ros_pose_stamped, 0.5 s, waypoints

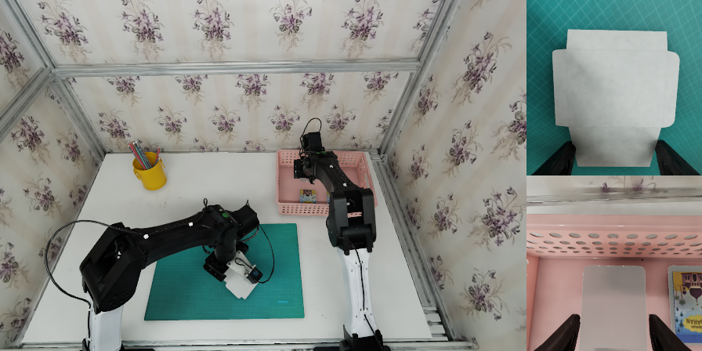R 598 -246 52, 55 -2 -83, -5 -100 -1, 60. L 240 26 41, -3 2 -100, -80 60 3, 68. Camera -115 -77 881, 64 0 -76, -1 -100 0
right_pose: {position: {x: 0.5983, y: -0.2461, z: 0.0521}, orientation: {x: 0.957, y: -0.023, z: 0.289, w: 0.004}}
right_gripper: {position: 0.0602}
left_pose: {position: {x: 0.2402, y: 0.0256, z: 0.0415}, orientation: {x: 0.449, y: -0.894, z: -0.013, w: 0.008}}
left_gripper: {position: 0.0683}

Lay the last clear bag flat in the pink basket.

right_pose: {position: {x: 0.6009, y: -0.2457, z: 0.0248}, orientation: {x: 0.956, y: -0.023, z: 0.292, w: 0.002}}
right_gripper: {position: 0.0569}
left_pose: {position: {x: 0.2472, y: 0.0314, z: 0.0240}, orientation: {x: 0.455, y: -0.890, z: -0.010, w: 0.006}}
left_gripper: {position: 0.0649}
